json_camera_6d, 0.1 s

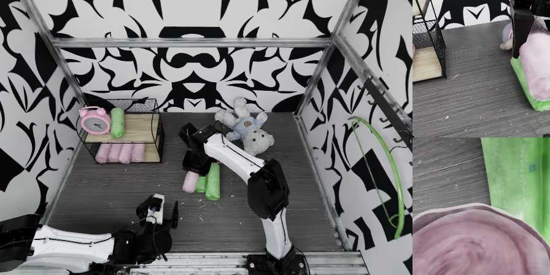R -49 137 886, -20 57 80, 95 31 1, 38. L -152 227 787, 16 -62 77, 98 21 -3, 86. Camera 899, 2 -62 -79
{"right": {"position": [-0.049, 0.137, 0.886], "rotation": [0.246, -0.759, 0.603, 0.949, 0.314, 0.009], "gripper": 0.038}, "left": {"position": [-0.152, 0.227, 0.787], "rotation": [0.139, -0.753, -0.643, 0.978, 0.207, -0.032], "gripper": 0.086}}

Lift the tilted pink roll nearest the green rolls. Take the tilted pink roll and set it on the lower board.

{"right": {"position": [-0.071, 0.129, 0.886], "rotation": [0.319, -0.736, 0.597, 0.915, 0.402, 0.006], "gripper": 0.000}, "left": {"position": [-0.141, 0.236, 0.796], "rotation": [0.280, -0.719, -0.636, 0.937, 0.349, 0.017], "gripper": 0.087}}
